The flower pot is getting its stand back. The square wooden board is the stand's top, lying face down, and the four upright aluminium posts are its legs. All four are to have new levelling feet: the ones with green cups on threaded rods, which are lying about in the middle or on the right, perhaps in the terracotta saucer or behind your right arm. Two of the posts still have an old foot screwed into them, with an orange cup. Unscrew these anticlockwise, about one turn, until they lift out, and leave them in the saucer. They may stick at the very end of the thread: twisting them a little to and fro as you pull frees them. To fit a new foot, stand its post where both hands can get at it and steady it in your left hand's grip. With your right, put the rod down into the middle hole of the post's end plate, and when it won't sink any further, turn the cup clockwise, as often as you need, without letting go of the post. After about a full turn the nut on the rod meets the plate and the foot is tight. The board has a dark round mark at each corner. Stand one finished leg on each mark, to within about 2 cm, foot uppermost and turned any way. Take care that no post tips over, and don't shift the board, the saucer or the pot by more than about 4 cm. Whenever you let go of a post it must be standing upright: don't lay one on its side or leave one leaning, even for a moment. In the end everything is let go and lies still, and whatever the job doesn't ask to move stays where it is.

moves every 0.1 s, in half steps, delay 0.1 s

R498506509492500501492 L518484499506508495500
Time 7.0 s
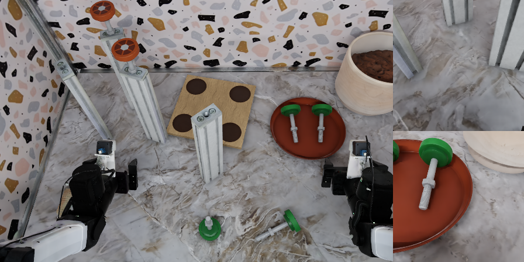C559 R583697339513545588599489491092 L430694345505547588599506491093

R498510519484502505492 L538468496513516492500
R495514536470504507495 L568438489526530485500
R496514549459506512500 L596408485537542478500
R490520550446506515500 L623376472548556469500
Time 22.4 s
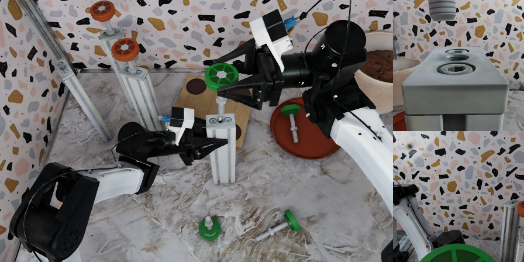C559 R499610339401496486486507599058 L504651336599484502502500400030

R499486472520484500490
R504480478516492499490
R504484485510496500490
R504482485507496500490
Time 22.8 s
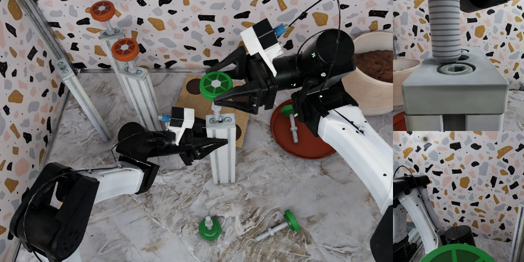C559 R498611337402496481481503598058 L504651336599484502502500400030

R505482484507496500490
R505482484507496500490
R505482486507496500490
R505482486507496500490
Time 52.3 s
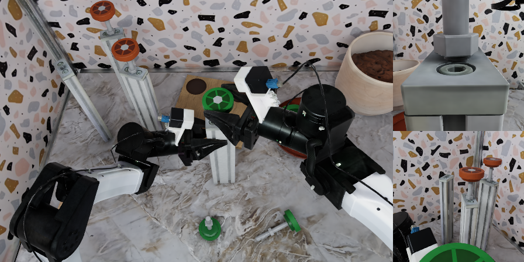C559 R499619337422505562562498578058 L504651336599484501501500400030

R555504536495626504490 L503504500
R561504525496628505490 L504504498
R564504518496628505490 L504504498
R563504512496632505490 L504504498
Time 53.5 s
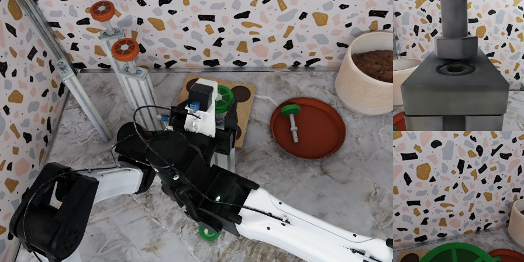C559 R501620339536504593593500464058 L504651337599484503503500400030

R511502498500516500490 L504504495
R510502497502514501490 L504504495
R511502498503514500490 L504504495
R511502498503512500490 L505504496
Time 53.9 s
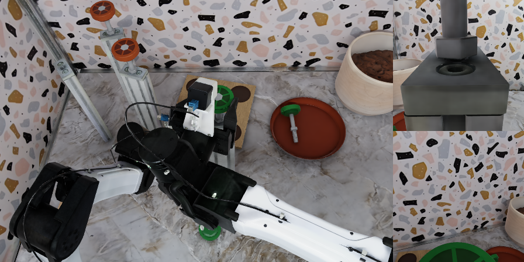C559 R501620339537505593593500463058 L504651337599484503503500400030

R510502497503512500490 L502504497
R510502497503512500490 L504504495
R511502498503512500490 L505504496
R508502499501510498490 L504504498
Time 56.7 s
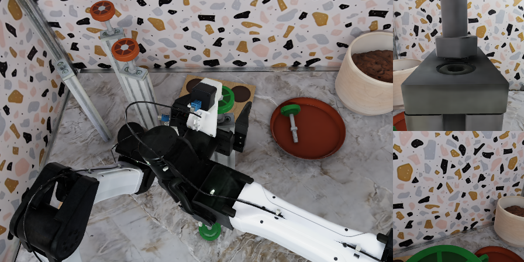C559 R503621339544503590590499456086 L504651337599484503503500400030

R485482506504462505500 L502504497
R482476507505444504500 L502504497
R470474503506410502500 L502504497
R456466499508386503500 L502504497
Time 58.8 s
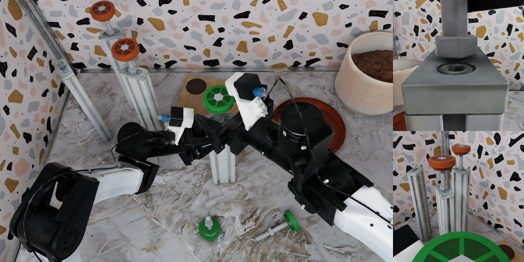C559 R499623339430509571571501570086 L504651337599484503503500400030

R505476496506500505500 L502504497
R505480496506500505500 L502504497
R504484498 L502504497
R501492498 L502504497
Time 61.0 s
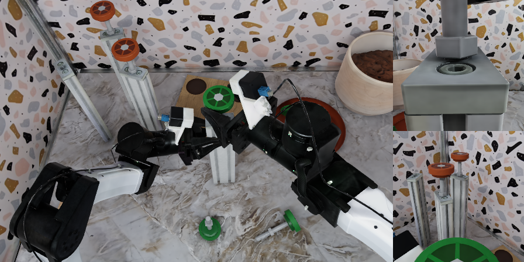C559 R500621338430506571571500570061 L504651337599484503503500400030

R500496500502500501492 L502502497
R500496500502500501492 L502504497
R499496502502500501495 L502502497
R499496502502500501495 L502504497
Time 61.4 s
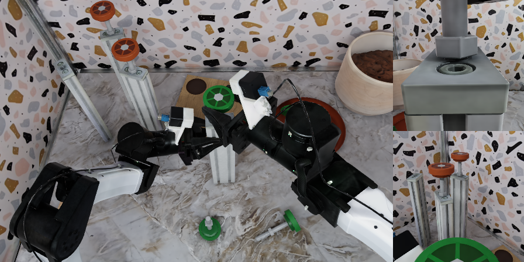C559 R500621338430506571571500570058 L504651337599484503503500400030

R504496505502514501506 L502504497
R508496509502528501500 L502504497
R519496514502554501500 L502504497
R532496521500574503500 L502504497
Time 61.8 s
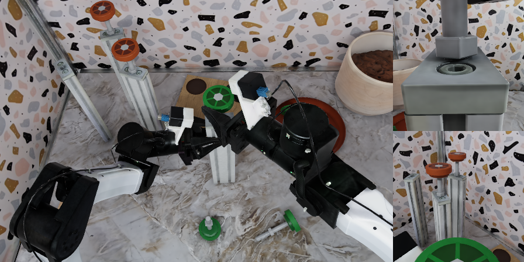C559 R500621338435506576576500565058 L504651337599484503503499400030

R543498520500598503500 L502504497
R554496518501614506500 L504504495
R558496513501624506500 L502504497
R560498507501626506500 L502504497
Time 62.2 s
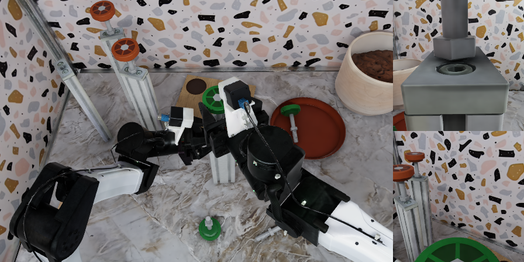C559 R500621339472506596596498528058 L504651337599484503503500400030

R556498499504624505500 L502504497
R554500491505618504500 L504504495
R543502490504596501500 L504504495
R533504490504574501500 L504504495
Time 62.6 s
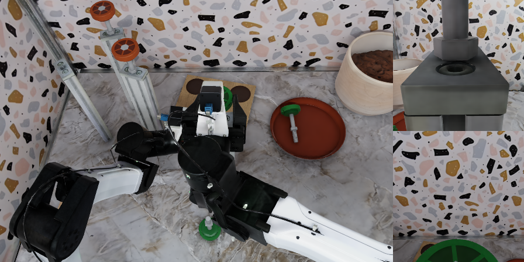C559 R500621339521505598598498479058 L504651337599484503503499400030

R526504492502548501500 L504504495
R519504494500532503500 L504504495
R515502496502522504500 L505504496
R512500497502518504500 L505504496
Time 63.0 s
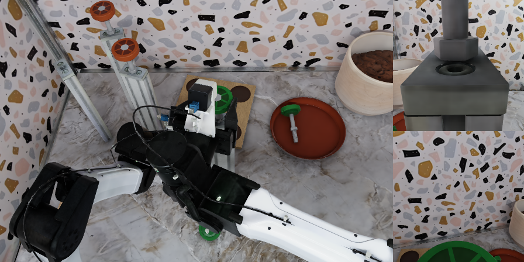C559 R500620339534505594594498466058 L504651337599484503503499400030

R512500497503514502500 L505504496
R512500497505514504500 L505504496
R512500497505514504500 L505504496
R512500497505514504500 L505504496
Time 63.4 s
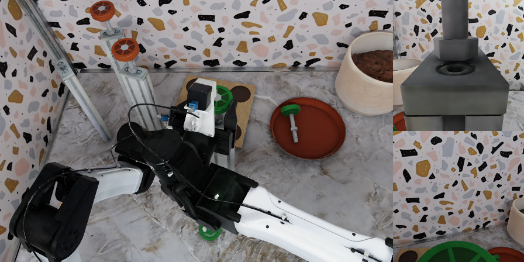C559 R501621339535505594594498465058 L504651337599484503503499400030

R512500497505514504500 L505504496
R512500497503512502500 L505504496
R511500498503512502500 L504504498
R511500498503510502500 L504504498
R510500497503508502500 L504504498
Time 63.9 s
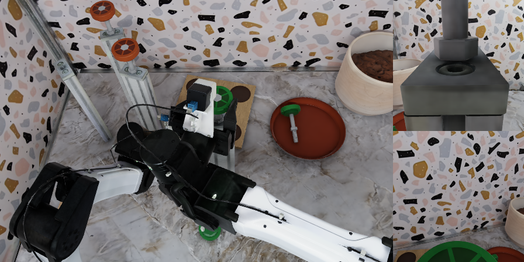C559 R501621339538504592593498462058 L504651337599484502502500400030

R508500499 L504502498
R508500499 L504502498
R507500500 L504504498
R507500500 L504504498
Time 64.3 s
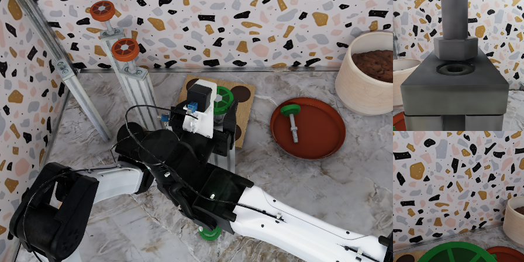C559 R501620339539504592592499461058 L504651336599484502502500400030

R507500500 L504504498
R506500499 L504502498
R506500499 L503504500
R504500501 L503504500
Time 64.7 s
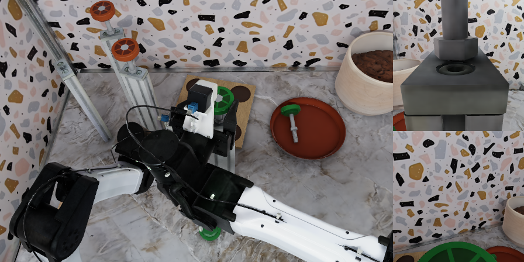C559 R501620339540504592592500460058 L504651336599484502502500400030

R504500501 L503502500
L503504500
L503504500
hold
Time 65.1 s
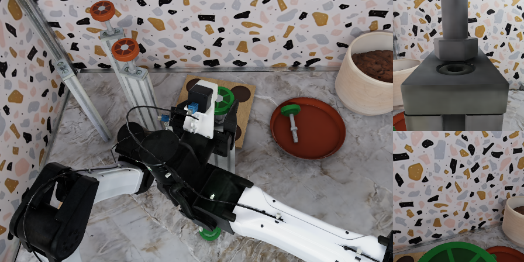C559 R501621339540503592592500460058 L504651336599484502502500400030

R502500501498498499530 L503504500500500500514
R502500501498498499530 L503504500500500500506
R494500501497494498519 L503502500500500500505
R476500495495486494500 L504478495
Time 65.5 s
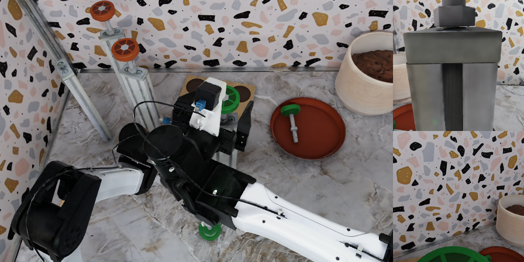C559 R506620340546503589588503454086 L504657337599488503502497400036

R474502495495486494500 L503456492506502492500
R472504497495486494500 L503454492506502492500
R478504499495488494500 L503456492508502493500
R480500487495482494500 L503458492508502493500
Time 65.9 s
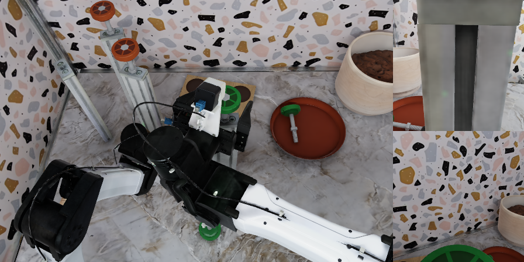C559 R503620339542503591591502458086 L504657337599488503502496400036

R481496476496474495500 L501464496508500493500
R478486446495460496500 L500480497505500496500
R473474425498448499500
R480476403492436501500 L503504500
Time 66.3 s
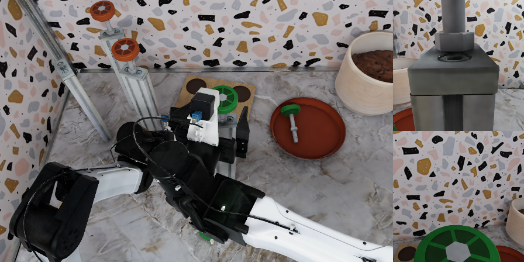C559 R501620332526505596597496474086 L504652337599485502502500400036

R487490390484430498500 L503504500
R509522407465438494500 L506504502
R525556426448446489500 L506504505
R546598459433462480500 L505504506
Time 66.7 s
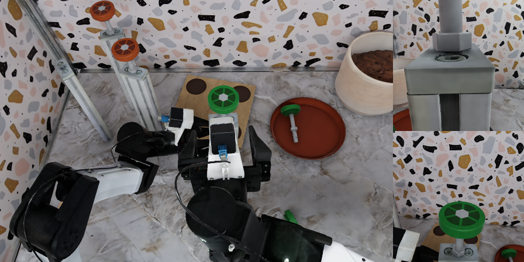C559 R503616315492516598600496509086 L504651336599485501501501400036

R560622477422472474500 L505506506
R575628506419486475500 L504508505
R582626524420492477500 L504510505
R580616547428498483500 L502510507
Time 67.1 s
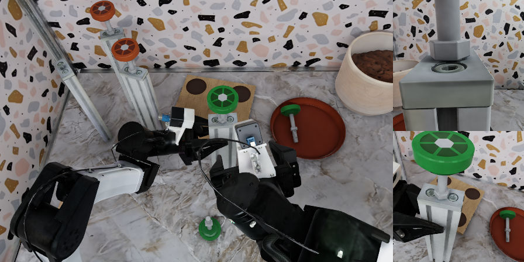C559 R516632316489551585597489520086 L505651336599484501501501400036

R571608565434498488500 L501510508
R559606584440496493500 L501510506
R555604596447496498500 L501508506
R554598605454496505500 L499508504
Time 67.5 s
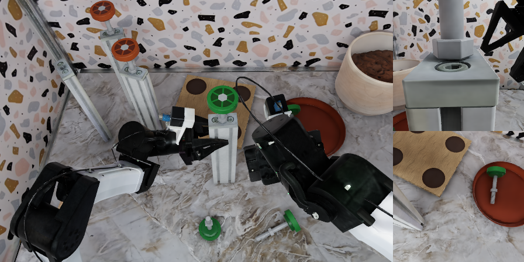C559 R532649328497576565598490516086 L505651337599485502502500400036

R553592612459494512500 L500506503
R552592621467496518500 L500506503
R550594627470496520500 L500506503
R543598630475496524500 L499504502
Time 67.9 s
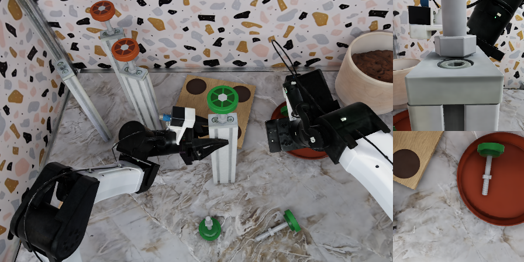C559 R545664346496589546599498513086 L505651337599485502502500400036

R538600636481496526500 L500504500
R536600632488496526500 L500506500
R535600626491496526500 L500506500
R530584607496496522500 L500504500
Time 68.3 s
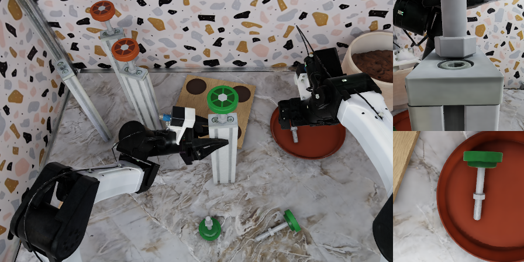C559 R553681365486593535599511510086 L505651337599485502502500400036

R525570591500496520500 L500504500
R518550563502498514500
R514536551503498512500
R510526537502498507500
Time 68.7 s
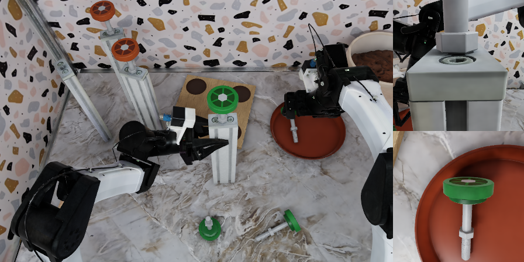C559 R557689374480592533598518509086 L505652337599485502502500400036

R507520530
R506520522
R505520516
R505522514
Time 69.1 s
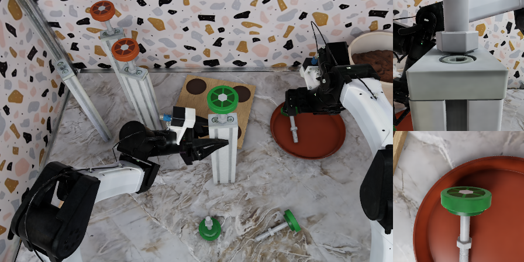C559 R558689376478591534598519510086 L505652337599485502502500400036

R506522515
R506522515
R505520514
R503512510
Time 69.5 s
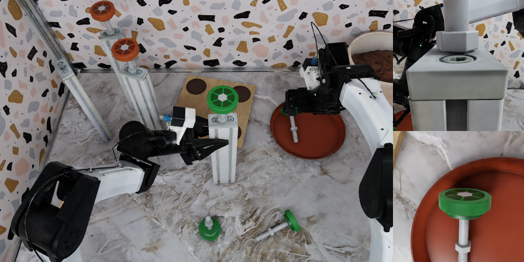C559 R558692377478592533597520510086 L505652337599485502502500400036

R500500507
R498494506
R499494504
hold
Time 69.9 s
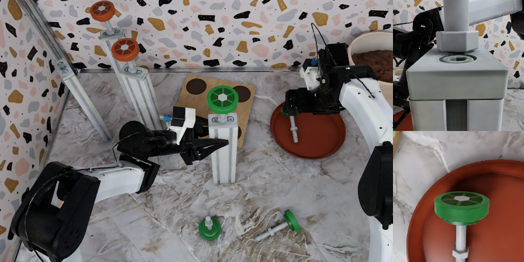C559 R558692378477591534597520510086 L505652337599485502502500400036

hold
hold
L500500500500500500464
L500500500500500500464
L500500500500500500470
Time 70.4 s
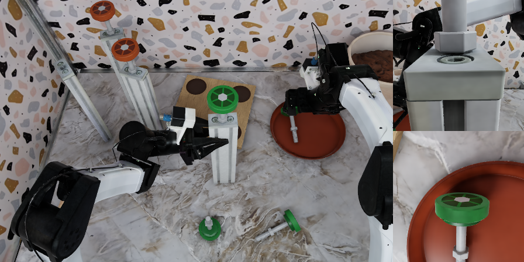C559 R558692378477591534597520510086 L505652337599485502502500400030

L500500500500500500470
L500500500500500500470
R498508506 L496468499513498492490
R498514513500502500500 L492434497526494485490
R494530525 L489390494534492478490
R492546534 L487348490542488474490
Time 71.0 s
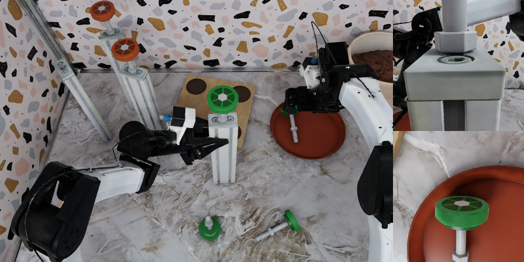C559 R558693380477591535597520511086 L505652337599485502502500400030

R489558542498504499500 L489314494544486471490
R488566543 L491278498547482470490
R488558536 L502248514551470466490
R487548528 L511232526554460461490
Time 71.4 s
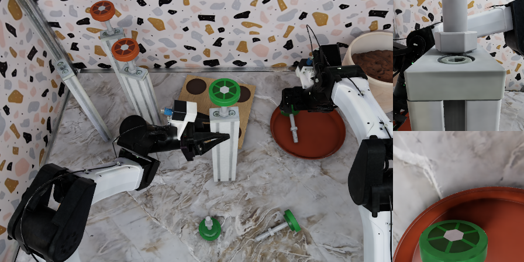C559 R558702387477591534597521510086 L506645340599485505505499400030

R487534518 L518240546555448456490
R488522513 L518254563552440454490
R491514508 L508276586549436452490
R494510505 L501292603546434449490
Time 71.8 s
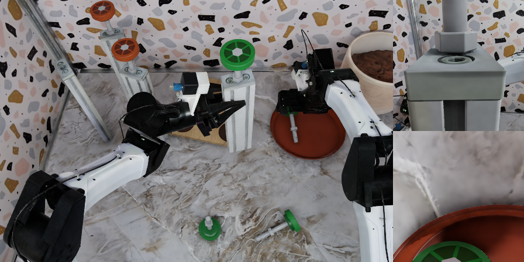C559 R556706389477591534597521510086 L515626350595476522524508403030

R496510502 L490310617541430448490
R497510500 L477318618537430448490
R497512498 L463306610537430448490
R497512498 L453284597541432446490
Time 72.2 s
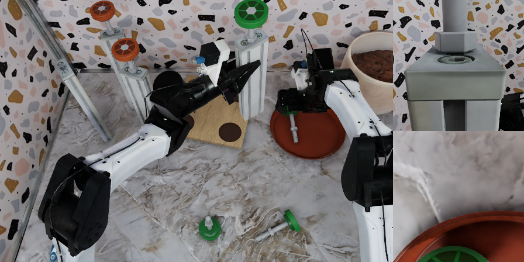C559 R556706390477591535597521510086 L522627375583473549552505415030

R497512498 L441266579546436445490
R498512496 L435254561550440443490
R498512496 L427256538553450445490
R501512496 L422262521555456446490
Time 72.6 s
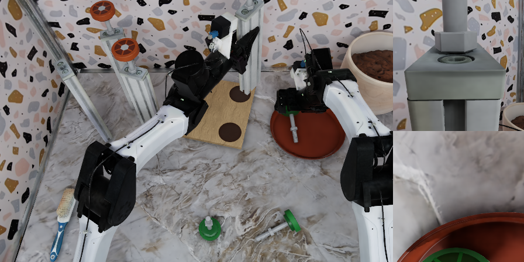C559 R556706390478591536598520509086 L522626398563470571575502434030

R502510494 L421272496557468450490
R502508497 L421278476559476454490
R501504498 L426278452558486459490
L425272439560490460490
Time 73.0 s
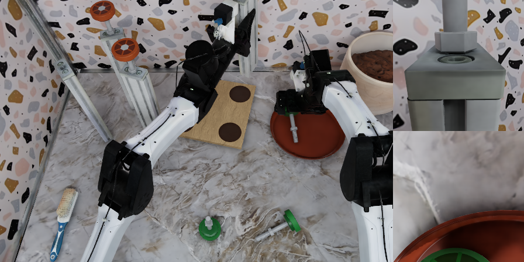C559 R556708389479591535598520508086 L521627408552467579583500445030

L427262428563494459490
R500496500 L425252419566496459490
R500496500 L427248413567498460490
R500496500 L429248412567498460490
